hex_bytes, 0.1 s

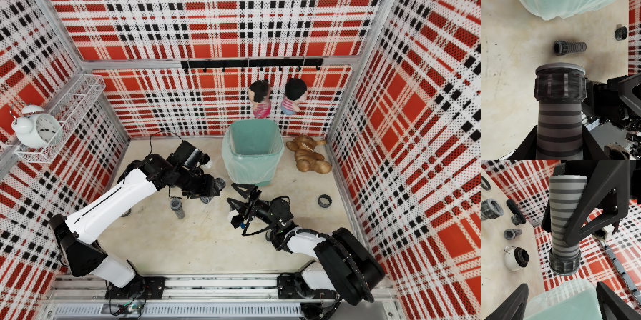R -38 672 393, -84 -10 53, 27 -92 26, 72. L -106 649 379, 51 85 13, 85 -48 -20, 35. Camera 890, -1 78 63, 100 2 0

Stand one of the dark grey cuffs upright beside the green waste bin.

8008178A18018427FC402800800800800800800FFF
